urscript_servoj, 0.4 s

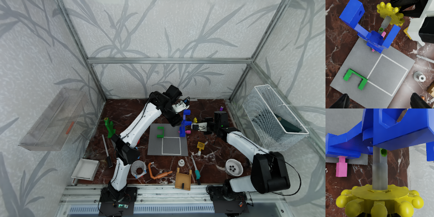R joints 8 83 49 -8 -23 -83, 381 -185 144, 63 48 -61, 71 -3 70, 24. L joints -41 119 138 -84 8 17, 329 -15 270, 22 -37 -90, -87 -50 0, 70. Camera -111 61 894, 64 -1 -77, -1 -100 0
servoj([0.1349, 1.4406, 0.8621, -0.1378, -0.4035, -1.4432]) # right
rq_move(190) # right
servoj([-0.7153, 2.0771, 2.4148, -1.4713, 0.1426, 0.2965]) # left
rq_move(64) # left

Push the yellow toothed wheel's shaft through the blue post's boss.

servoj([0.0914, 1.4479, 0.8540, -0.1382, -0.4138, -1.4895]) # right
rq_move(255) # right
rq_move(62) # left
